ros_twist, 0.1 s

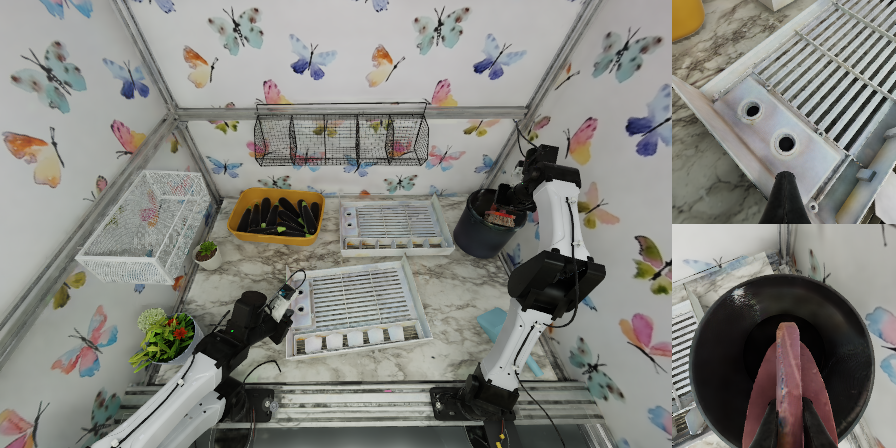R 492 -490 225, 46 -23 -86, -38 -92 4, 17. L 213 175 71, 56 -46 -69, -63 -77 0, 0. Camera -53 42 802, 63 0 -77, -1 -100 0

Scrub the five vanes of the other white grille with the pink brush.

right_twist: {linear: {x: 0.032, y: -0.010, z: -0.116}, angular: {x: 0.08, y: 0.21, z: -0.02}}
right_gripper: {position: 0.000}
left_twist: {linear: {x: 0.000, y: 0.000, z: 0.000}, angular: {x: 0.00, y: 0.00, z: -0.05}}
left_gripper: {position: 0.000}
